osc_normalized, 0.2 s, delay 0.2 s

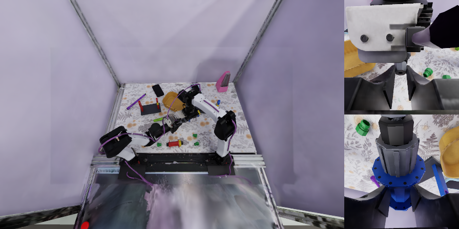R 288 -124 159, -3 -4 -100, 86 51 -5, 34. L 228 -24 162, 53 -85 2, -85 -53 1, 23. Camera -174 11 958, 51 2 -86, 1 -100 -2

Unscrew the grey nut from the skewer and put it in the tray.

[0.000, 0.000, 0.000, 0.000, 0.000, 0.000, 1.00, 0.000, 0.002, 0.005, -0.163, 0.264, -0.001, 1.00]
